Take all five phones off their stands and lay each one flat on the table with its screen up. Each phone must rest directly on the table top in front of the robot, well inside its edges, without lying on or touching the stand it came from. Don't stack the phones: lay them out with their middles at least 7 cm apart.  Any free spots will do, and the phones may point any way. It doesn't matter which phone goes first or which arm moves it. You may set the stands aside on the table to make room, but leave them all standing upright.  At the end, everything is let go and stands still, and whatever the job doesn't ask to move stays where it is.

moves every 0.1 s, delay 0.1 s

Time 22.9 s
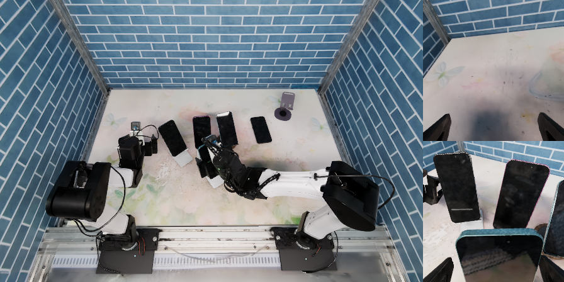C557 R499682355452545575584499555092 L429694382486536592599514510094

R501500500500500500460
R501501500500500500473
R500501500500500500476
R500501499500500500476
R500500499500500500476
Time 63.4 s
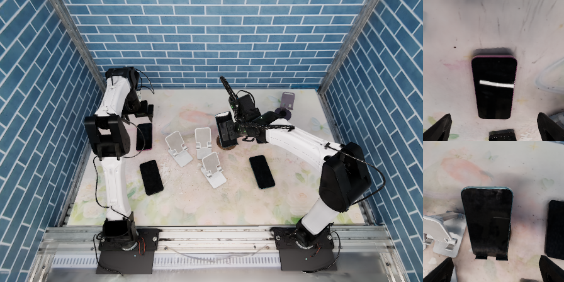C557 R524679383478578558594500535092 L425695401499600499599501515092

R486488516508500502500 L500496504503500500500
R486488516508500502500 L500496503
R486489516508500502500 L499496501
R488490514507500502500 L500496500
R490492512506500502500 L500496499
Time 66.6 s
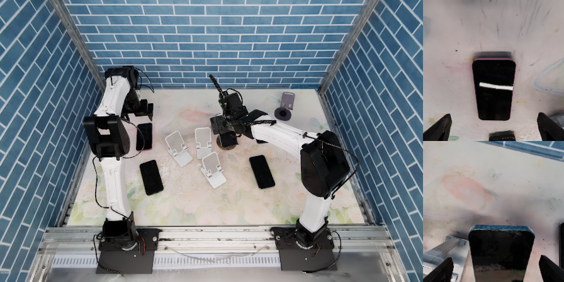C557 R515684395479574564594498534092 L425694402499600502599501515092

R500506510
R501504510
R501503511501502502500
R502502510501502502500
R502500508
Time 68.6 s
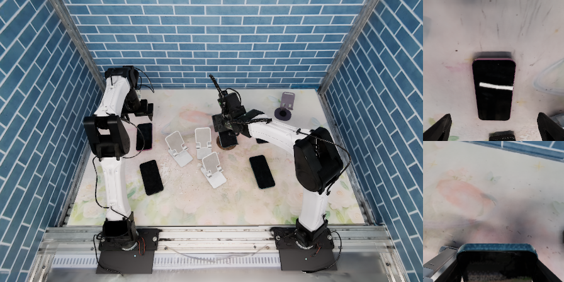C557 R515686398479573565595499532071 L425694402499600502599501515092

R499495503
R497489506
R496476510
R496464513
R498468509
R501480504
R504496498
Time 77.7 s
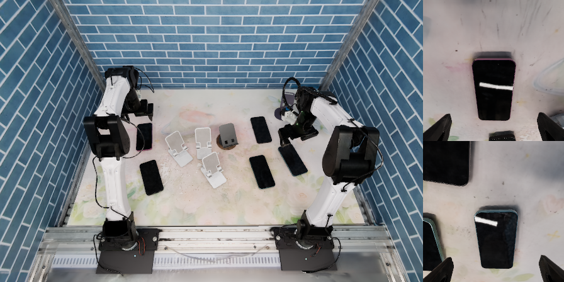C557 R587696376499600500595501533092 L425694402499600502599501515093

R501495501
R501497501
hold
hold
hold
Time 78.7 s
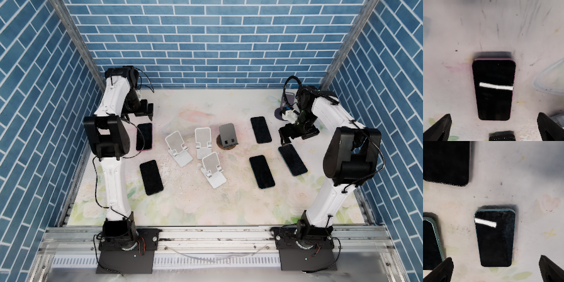C557 R587694377499600502595500533092 L425694402499600502599501515093

hold
hold
hold
hold
hold
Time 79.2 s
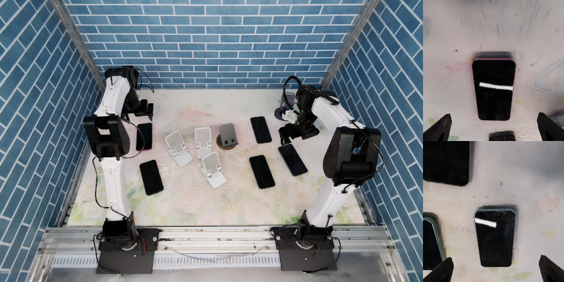C557 R587694377499600502595500533092 L425694402499600502599501515093

done
